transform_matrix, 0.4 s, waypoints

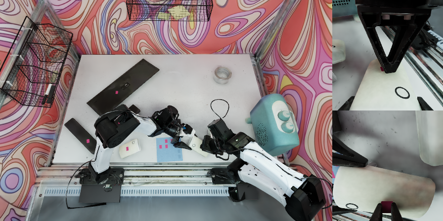R 126 -168 59, 19 39 -90, -16 -89 -42, 10. L 152 -118 49, -40 -85 -35, -91 42 2, 65. Camera -142 -2 945, 46 1 -89, 0 -100 -1
right matrix: 0.969 -0.160 0.187 0.126 -0.223 -0.892 0.393 -0.168 0.104 -0.423 -0.900 0.059; gripper: 0.010
left matrix: -0.128 -0.908 -0.400 0.152 -0.328 0.419 -0.846 -0.118 0.936 0.023 -0.351 0.049; gripper: 0.065

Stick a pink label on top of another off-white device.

right matrix: 0.970 -0.163 0.179 0.126 -0.223 -0.892 0.394 -0.169 0.095 -0.422 -0.902 0.061; gripper: 0.021
left matrix: -0.129 -0.908 -0.399 0.152 -0.327 0.419 -0.847 -0.118 0.936 0.021 -0.351 0.050; gripper: 0.055
